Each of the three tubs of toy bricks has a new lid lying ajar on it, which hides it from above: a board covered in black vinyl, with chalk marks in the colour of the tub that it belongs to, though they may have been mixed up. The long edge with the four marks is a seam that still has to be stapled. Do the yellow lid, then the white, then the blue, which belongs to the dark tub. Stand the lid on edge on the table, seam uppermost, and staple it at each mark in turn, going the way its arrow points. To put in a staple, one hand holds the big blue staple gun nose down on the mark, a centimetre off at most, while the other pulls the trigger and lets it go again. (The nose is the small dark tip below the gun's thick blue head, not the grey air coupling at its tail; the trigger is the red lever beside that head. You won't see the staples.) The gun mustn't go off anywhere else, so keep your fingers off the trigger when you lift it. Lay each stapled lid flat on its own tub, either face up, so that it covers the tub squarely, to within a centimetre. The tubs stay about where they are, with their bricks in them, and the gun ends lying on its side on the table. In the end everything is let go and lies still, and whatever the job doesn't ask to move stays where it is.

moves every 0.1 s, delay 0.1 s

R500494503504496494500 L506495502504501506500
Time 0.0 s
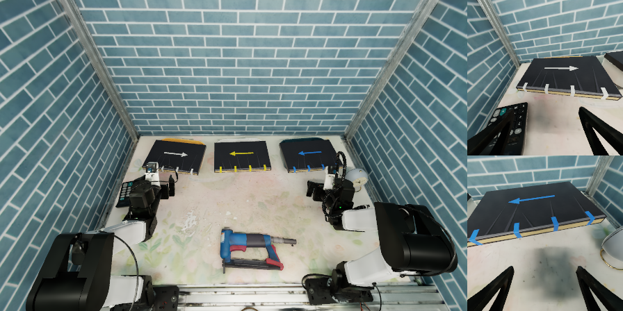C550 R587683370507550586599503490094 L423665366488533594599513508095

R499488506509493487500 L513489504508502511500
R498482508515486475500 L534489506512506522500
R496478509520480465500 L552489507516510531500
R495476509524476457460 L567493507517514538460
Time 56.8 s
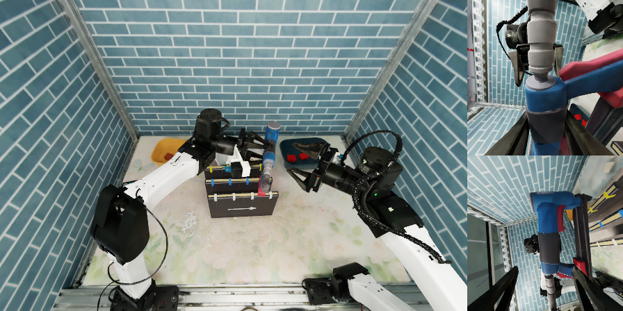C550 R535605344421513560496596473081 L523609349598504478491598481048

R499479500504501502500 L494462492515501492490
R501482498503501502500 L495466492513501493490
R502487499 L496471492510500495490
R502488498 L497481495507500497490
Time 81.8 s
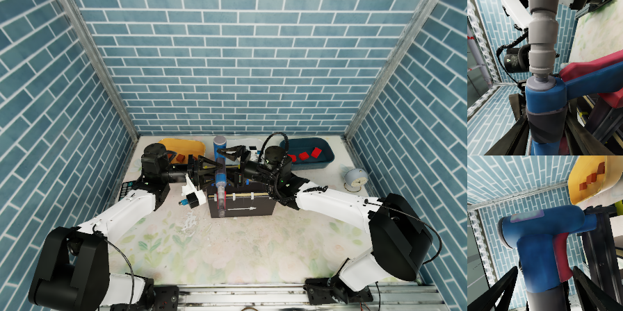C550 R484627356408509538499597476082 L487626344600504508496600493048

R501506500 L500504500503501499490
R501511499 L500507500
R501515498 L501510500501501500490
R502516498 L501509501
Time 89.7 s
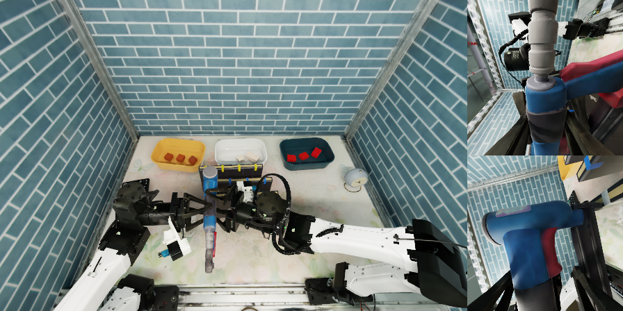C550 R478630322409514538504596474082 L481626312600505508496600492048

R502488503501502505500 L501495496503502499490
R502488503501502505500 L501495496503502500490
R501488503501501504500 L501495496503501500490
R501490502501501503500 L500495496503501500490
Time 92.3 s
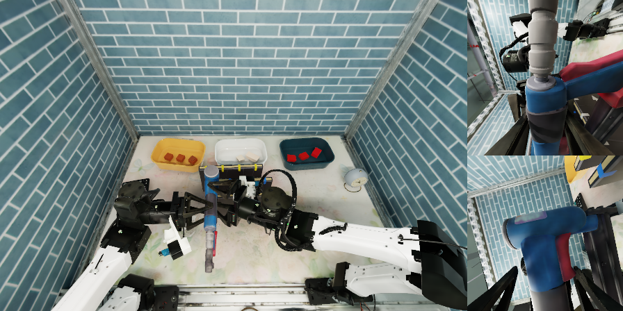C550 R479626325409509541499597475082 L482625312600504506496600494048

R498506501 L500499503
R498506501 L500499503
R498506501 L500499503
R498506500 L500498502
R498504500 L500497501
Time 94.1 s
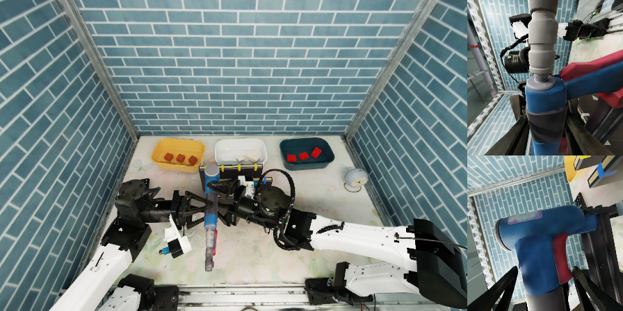C550 R479627325409509540499597475082 L482625313600504506496600494048

R500512499 L500514500
R500506499 L500514500
R500504499 L500512501
R500501500500501501460 L501508501
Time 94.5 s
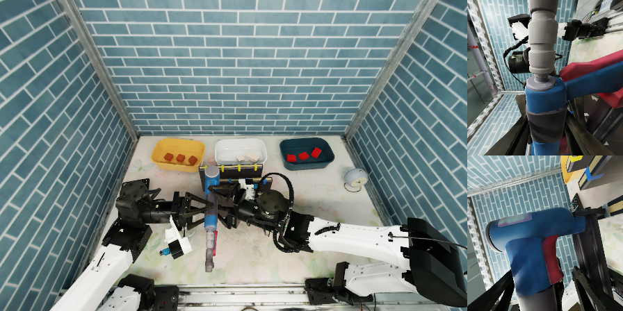C550 R479631325409510540499597475082 L482626313600504506496600494048

R500501500499501500460 L500509500
R500508499498501497465 L500508500
R501511500497501496472 L500507500
R501511500497501496472 L500507500
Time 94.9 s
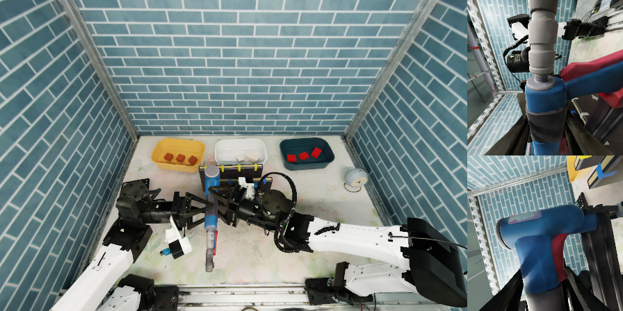C550 R479628325409505540496597477059 L482627313600504506496600496048

R501511500497500497472 L500507500
R501510500497500497524 L500506501
R501510500497500497524 L500506501
R500509500497500497520 L500506501
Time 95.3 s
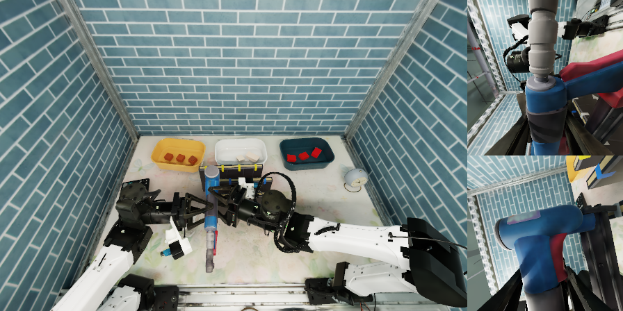C550 R479630325409508540498597476071 L482627313600503506497600497048

L500504501496500501490
R500493501500501500500 L500496500495500501490
R501488501499501499500 L500489500494500501490
R508480503500504499500 L505480501495502501490
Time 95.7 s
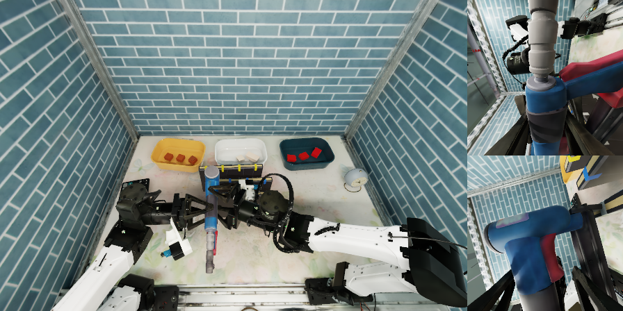C550 R479631325409510540500597474082 L482627313600504506496600499048

R515473505500507500500 L511473502497505500490
R528474506502512502500 L522475503500510500490
R537475507503515504500 L530478503504514498490
R535480505504514506500 L529485502506514498490
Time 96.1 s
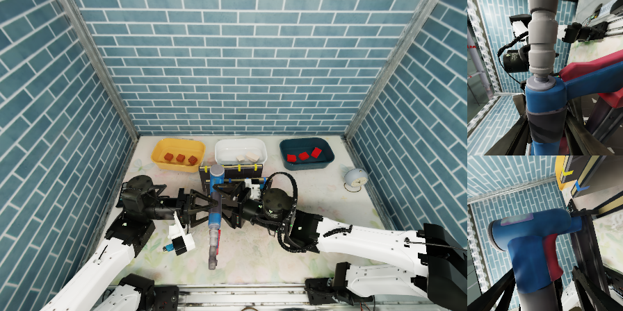C550 R484630325412516545502596471082 L486625314600506501494599491048

R529485504504512507500 L523490502507511497490
R515488503505507506500 L513494501506507497490
R507489501505503506500 L507497500504504498490
R502488500504501506500 L503496499503503498490
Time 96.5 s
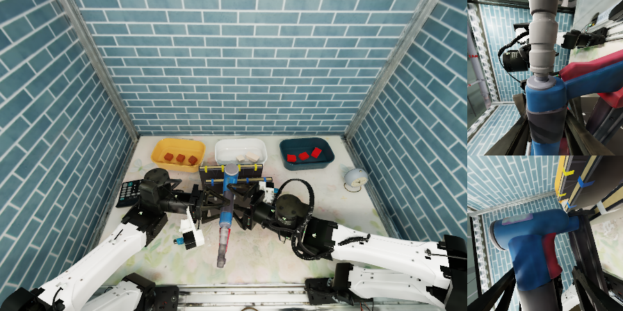C550 R493630326418515554499596472082 L493626315599506492494600493048

R501488499504500505500 L502496498502503499490
R501488499504500504500 L502496498502503499490
R501488499503500504500 L502495498502503499490
R501488499503500504500 L502495498502503499490
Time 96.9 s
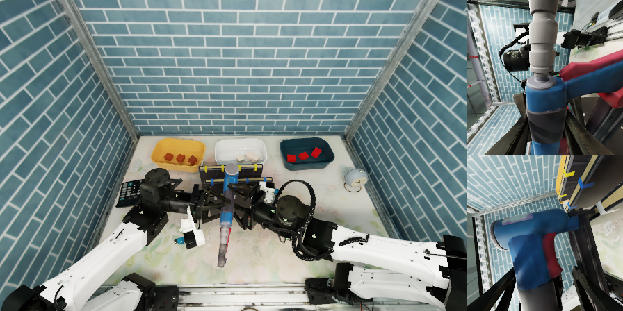C550 R493630326418514555498596472082 L493626315599506492494600494048

R501488499503500504500 L502495498502503499490
R501488499503500504500 L502495498502503499490
R500488499503500504500 L501495498501503499490
R499488499503500504500 L501494497
R499488500503500504500 L500494498
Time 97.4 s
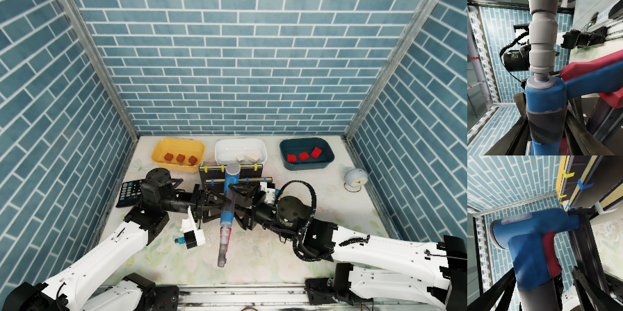C550 R493630326418514555498596472082 L493626315599505490494600495048

R499489500503500503500 L500495498
R500491501502500503500 L500495500
R500493501 L500496501
R500495501 L500496501
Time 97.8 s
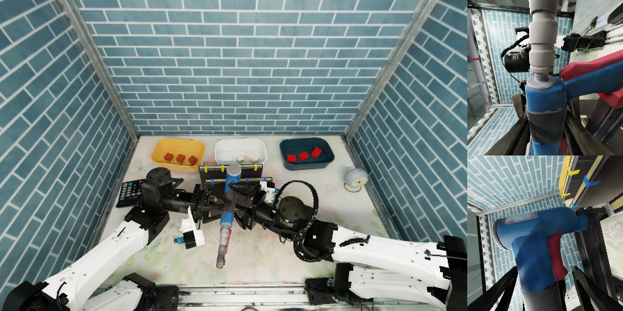C550 R493629326417511555495596474082 L494626314599505488494600494048

R500497501 L499497501
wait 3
R499501500 L500501501502499499490
R498503500501499501500 L500504501502499498490
R497508500 L499509501
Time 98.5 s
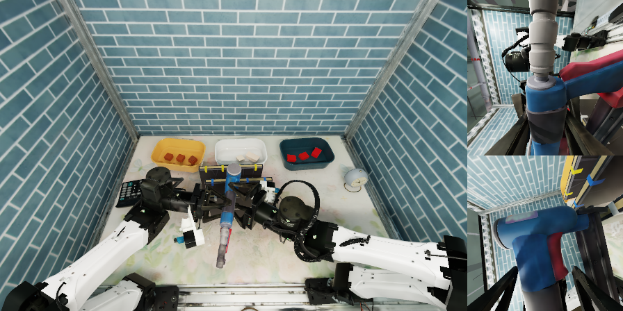C550 R493628326417509555494597475082 L494625314599505488495600495048

R497514501500498499500 L499516500499499498490
R497517501499498497500 L499518500497499500490
R497516501499499497500 L500515500496499500490
R498512500499499498460 L500509500
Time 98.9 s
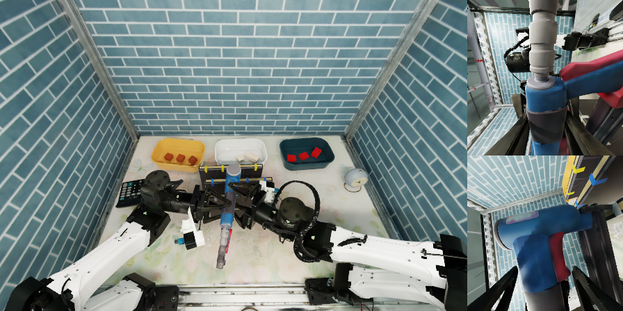C550 R493628326417507555493597476082 L494626314599503488497600496048

R498511500499499498460 L499509500
R498511500499499498466 L499511501
R499514500498499496472 L499510500
R499513500498499497472 L500509500
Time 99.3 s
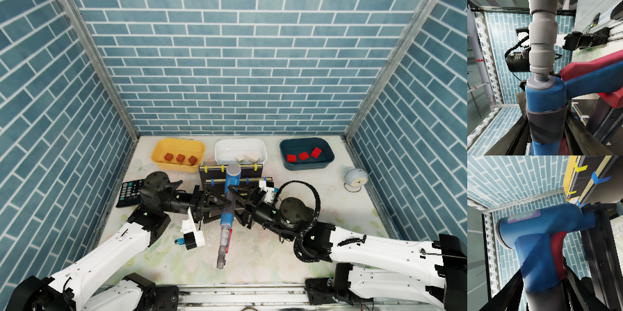C550 R493628326417506555492597477059 L494626314599502489497600496048

R499511500498500497472 L500507500
R499511500498500497524 L500506501497500501490
R499511500497500497524 L500506501497500502490
R500510500497500498520 L500505500497500502490
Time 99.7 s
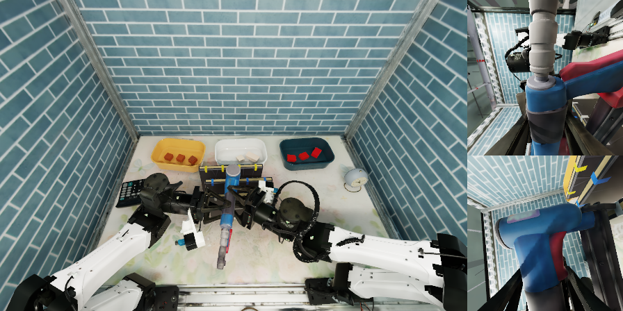C550 R492630326417508555494597477071 L494627314599502489498600497048

L500505500496500502490
R502495500499500499500 L500498500495500502490
R503490500499501498500 L500491501494499502490
R510482502499503498500 L506482502495501502490
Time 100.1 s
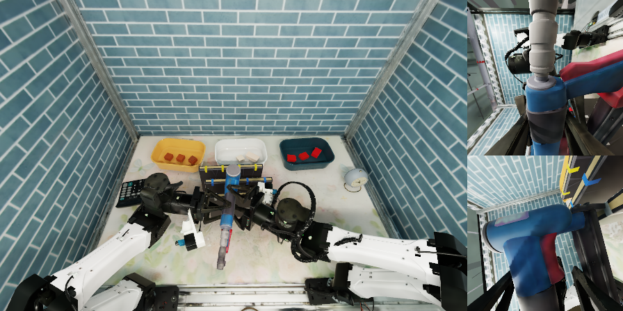C550 R492631326416510554495597475081 L494627314599502489498600498048

R516475503499505499500 L512474502496503501490
R529476505500509501500 L523476504499507500490
R538477506501513503500 L533480505504510498490
R537482507503513504500 L531488506506509497490
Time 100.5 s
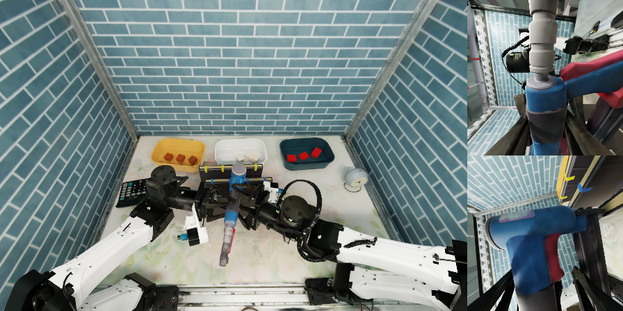C550 R497628326419513557497596473081 L498625315598504483494599490048

R532494507502511503500 L525492504507507496490
R520505506501508501500 L514496503506504497490
R510506505501505501500 L508499502505502498490
R505498503502503502500 L504498502503501498490
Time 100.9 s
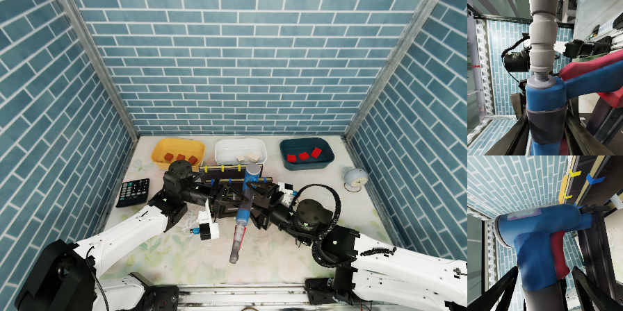C550 R506629327424513563494596474081 L505625316597504476494600493048

R503491502503502504500 L503497501
R503489502503502504500 L503496500
R503489502503502504500 L502496499
R503489502502502503500 L502496499
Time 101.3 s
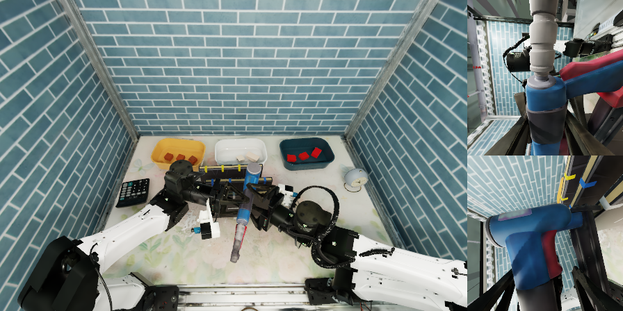C550 R506630327424513564495596474081 L505626316597503476495600494048

R503489502502502503500 L502496499
R503489502502502503500 L502496499
R502489502502502503500 L501496499
R501491501502501503500 L501497500
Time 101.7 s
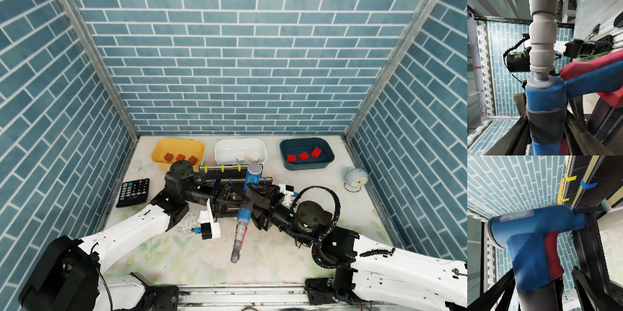C550 R506630327425512564494596474081 L506625316597503475495600493048

R500492501 L500497501
R499494500 L500497501
R499496500 L500497501
R499497500 L500497501
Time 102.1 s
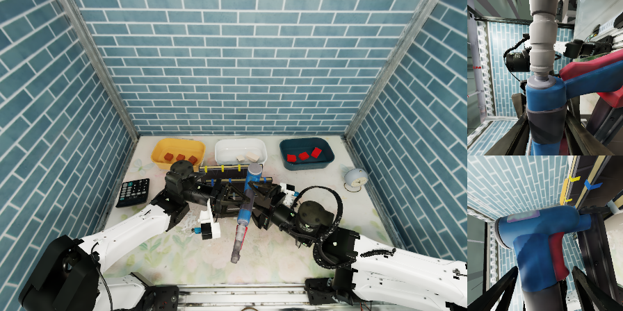C550 R507628328425510565492597476081 L506625316597503475495600493048

L500497501
L500497501
L500497501
L500497501
L500497501
R499502500 L500500501
R499504500501499500500 L500504501503500499490
R500509500 L501508501
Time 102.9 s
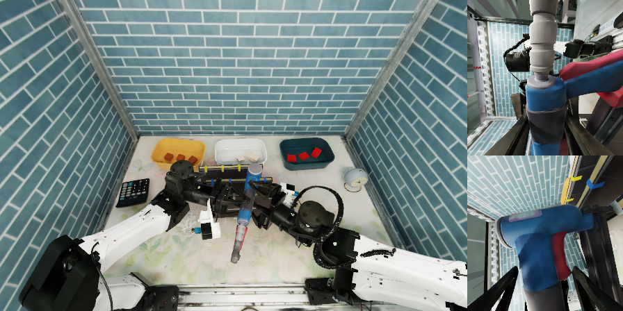C550 R507627328425509565491597476081 L506626316597503475495600493048

R500515501500498499500 L501512500501500500490
R500518500499498497500 L500511499
R499516499499498497500 L499510498
R498511497499498497460 L499509497
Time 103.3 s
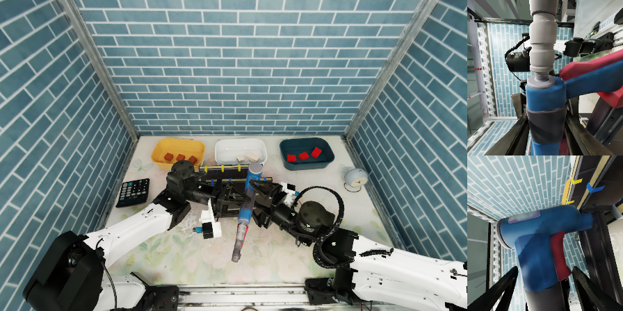C550 R507628329425507566489597477081 L507626317597502475496600495048

R498511497499498497460 L499509497
R498510497499498498466 L499510497
R498512498499498497472 L499508497
R498511498499498497472 L499508497
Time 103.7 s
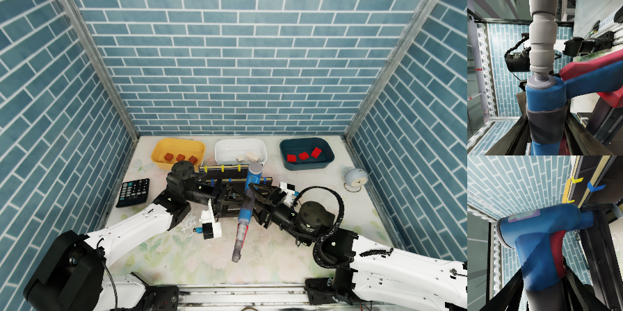C550 R507628329425507566489597477058 L507627317597502475497600497048

R499511498498499497472 L499507497
R499510498498499498524 L499507497497500501490
R499510498498499498524 L499506497497500501490
R500509499497499498521 L499506498496500502490
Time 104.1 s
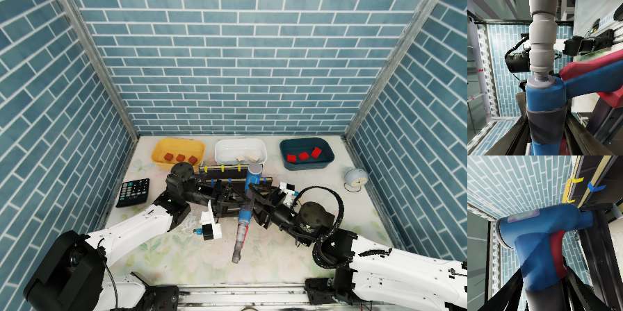C550 R507630328425508565491597478070 L506627316597502475498600499048

L500504499495500502490
R500494500499500499500 L500497499494500503490
R501489500499501498500 L500491499493500503490
R508482501499502498500 L506482501494502503490
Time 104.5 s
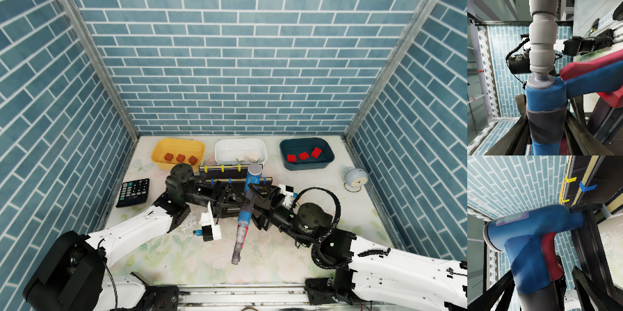C550 R507631328424510564492597476082 L506627316597502475498600499048

R516475503499504499500 L512475503496503502490
R530476505501508501500 L525477505498506500490
R540478507502510502500 L535481506503509498490
R538487506502510503500 L534489509506508496490
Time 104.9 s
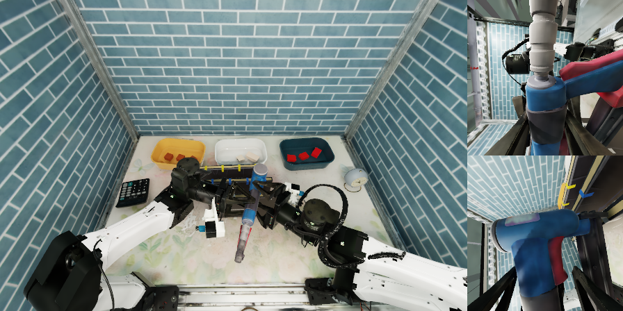C550 R512627328426513566494596474082 L511624315595504470493599491048

R532497505502508502500 L527493510507506496490
R518503504502505502500 L515498508506503496490
R510505503501504501500 L508501507505501497490
R504501502 L505500505504500497490
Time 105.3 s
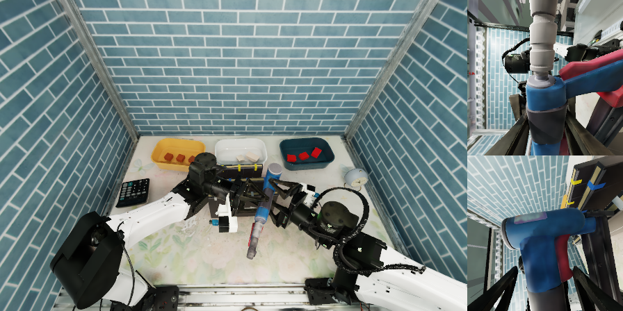C550 R521627329431511571490597476082 L518625317593504464493599492048

R502497502502502502500 L504499504504500497490
R502494502502502502500 L503499504503500498490
R502494503502502502500 L503499504503500498490
R502492502503502503500 L502499504503500498490
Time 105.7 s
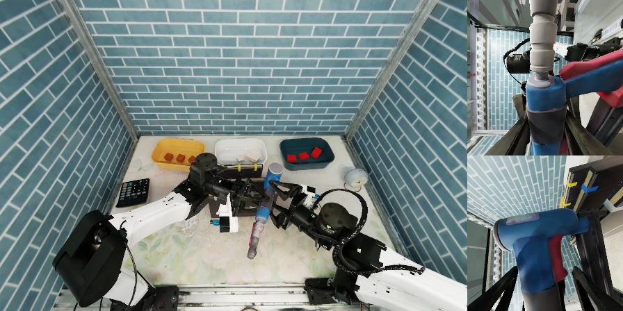C550 R521629329431512572491596475082 L519625317593503464494600493048

R502492502503502503500 L503499504503500498490
R502492502503502502500 L502498504503500498490
R502492503502502502500 L502498503
R502493502 L501497502
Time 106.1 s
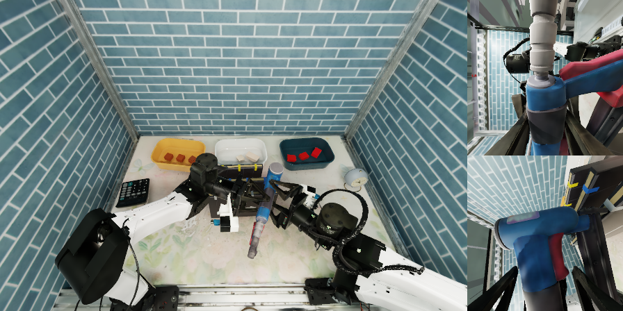C550 R522628329432511572490597476082 L519626317593503464495600495048

R501495501 L501497502
R500496500 L500496501
R500496500 L500496501
R500498500 L500497501
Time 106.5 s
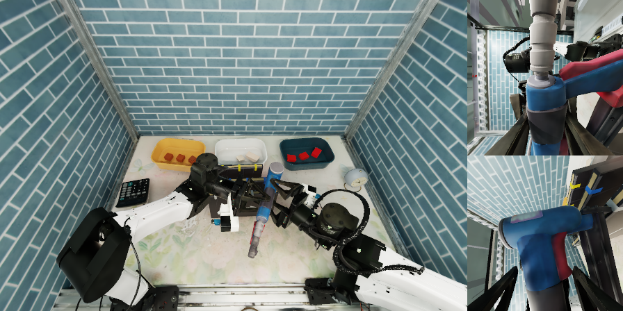C550 R522627330432510573489597477082 L519626318593503464495600495048

R500498500 L500497501
R500498499 L500497500
R500498499 L500497500
L499497500
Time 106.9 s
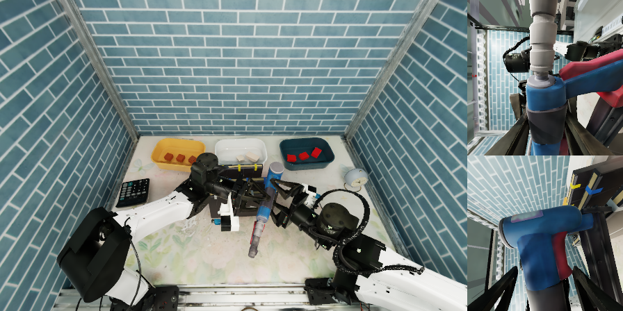C550 R522627330432510573489597477082 L520626318593503464495600495048

L499497500
L499497500
L500497500
L500497500
L499497500
L499497500
L500498500
L500498499
L500497499
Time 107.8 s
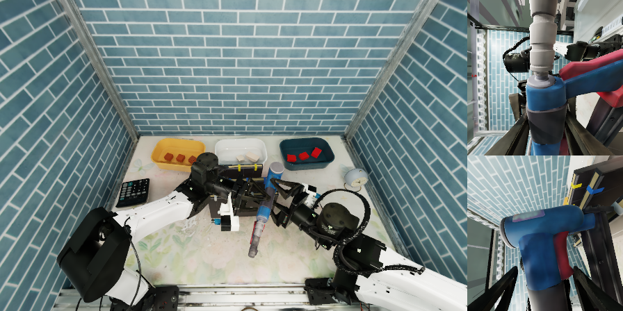C550 R522627330432509573488597477082 L520626318593503463495600495048

L500498500
L500498500
L500498500
L500498500
L500498500
L500498500
R500502500 L500500500
R500504499501499501500 L501502499
R501507499 L502505499
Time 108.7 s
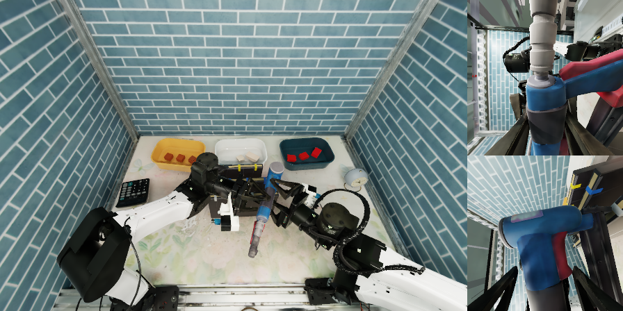C550 R522627330432510573489597477082 L520625318593503463495600495048

R501511498 L502508498
R500512498 L502509498
R499511498 L502510498
R498508499500499500460 L502511498
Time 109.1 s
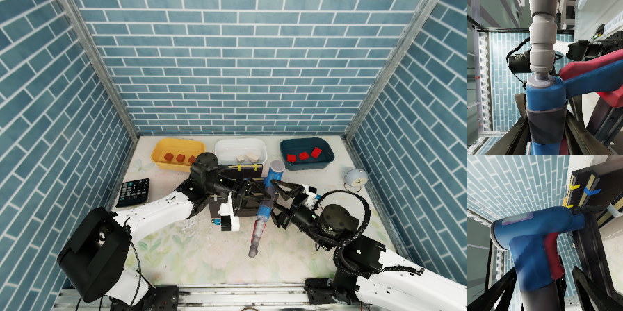C550 R522628329432509573489597478082 L520624318593502463497600498048

R498507499500499500460 L501511498497501502490
R499510499499499499466 L501511499498501502490
R499513499498499498472 L501510499
R499512499498499498472 L501509499
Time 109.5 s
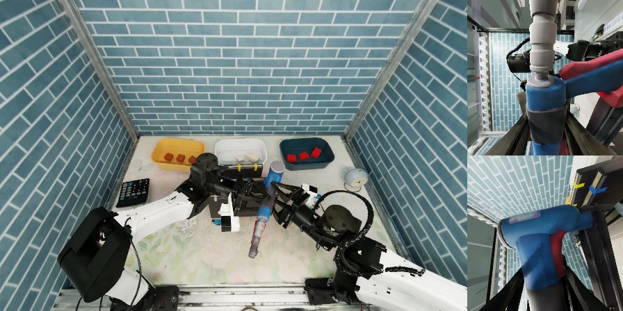C550 R523626329432506573486597479059 L520625317593502463497600498048

R499511500498499498472 L501508499
R499509500499500497524 L501506499
R499507499499499497524 L501505499
R499506499499499498520 L501504499
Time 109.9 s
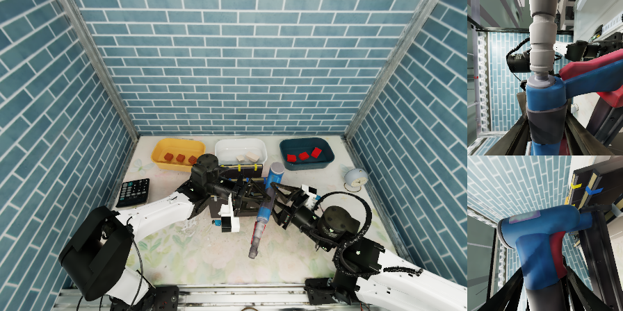C550 R523629329432507573487597478071 L520626317593502463496600497048

L500503500
R499490499500499500500 L499495501497500502490
R499482498500498500500 L499487501496500502490
R496467503501496501500 L498475507496498502490
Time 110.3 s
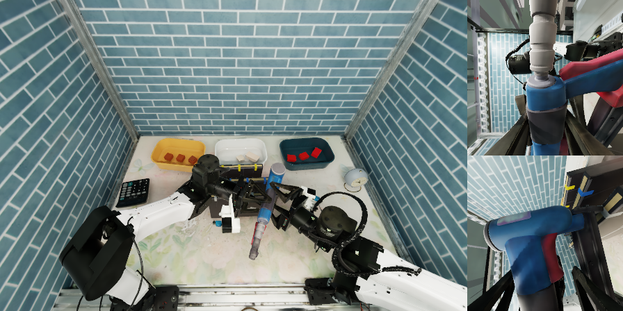C550 R522631329432511572490597477081 L520627317593503463496600497048

R493454508502493503500 L498464513497497501490
R492458524504492504500 L496465527499494500490
R491470535504490504500 L494469539503492497490
R492483533504491504500 L492482540503492497490
